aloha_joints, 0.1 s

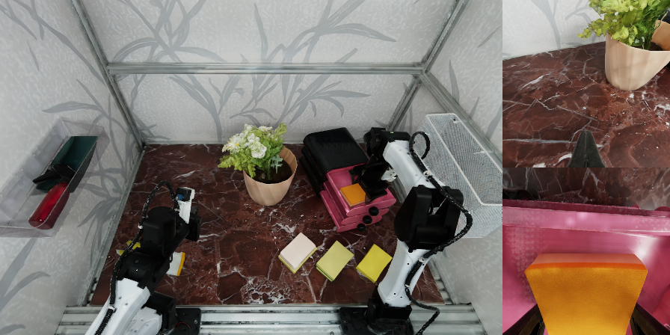R joints -3 113 102 -80 0 68, 370 -325 147, -1 1 -100, -95 -31 0, 75. L joints -15 36 28 -17 2 0, 264 224 208, 86 -27 -43, -30 -95 1, 0. Camera -131 57 882, 64 0 -77, 0 -100 0
[-0.265, 0.636, 0.488, -0.302, 0.029, 0.001, 0.00, -0.054, 1.967, 1.775, -1.397, -0.007, 1.178, 0.79]

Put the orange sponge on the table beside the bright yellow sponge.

[-0.265, 0.636, 0.488, -0.302, 0.029, 0.001, 0.00, -0.054, 1.965, 1.785, -1.406, -0.006, 1.178, 0.53]
